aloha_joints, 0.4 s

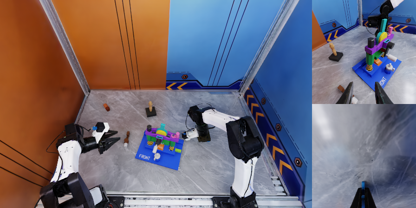R joints 22 116 78 -58 14 -68, 331 -220 19, 0 -27 -96, 100 0 0, 3. L joints 26 70 45 -54 75 78, 249 245 204, 47 -85 -25, -88 -48 -2, 35. Camera -135 49 872, 66 1 -75, 1 -100 -1
[0.459, 1.220, 0.789, -0.935, 1.310, 1.368, 0.39, 0.376, 2.031, 1.369, -1.017, 0.240, -1.193, 0.03]

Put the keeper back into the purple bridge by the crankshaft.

[0.392, 1.199, 0.798, -0.769, 1.169, 1.165, 0.39, 0.375, 2.012, 1.404, -1.094, 0.237, -1.191, 0.00]
